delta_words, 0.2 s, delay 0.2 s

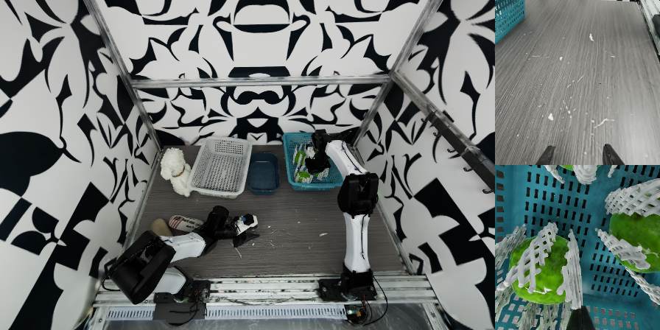R 313 813 611, -2 99 12, 98 0 18, 2. L 28 822 322, 90 41 17, 19 -1 -98, 33. Camera 907, 0 78 63, 100 0 0

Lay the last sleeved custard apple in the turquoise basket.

R left 1 up 2 away 2 tipaway 1 close 2 L right 0 tipaway 0 open 1
